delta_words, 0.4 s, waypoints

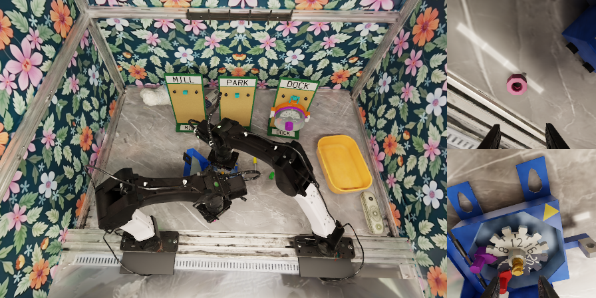R -2 912 456, 2 100 -2, 94 -2 -33, 35. L -32 913 279, 1 100 0, 77 -1 63, 38. Camera 990, 0 86 51, 100 0 0

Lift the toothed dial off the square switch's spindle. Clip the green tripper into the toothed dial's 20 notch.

R tipaway 0 close 1 L right 61 up 5 away 15 tipaway 19 cw 14 tipleft 4 close 4
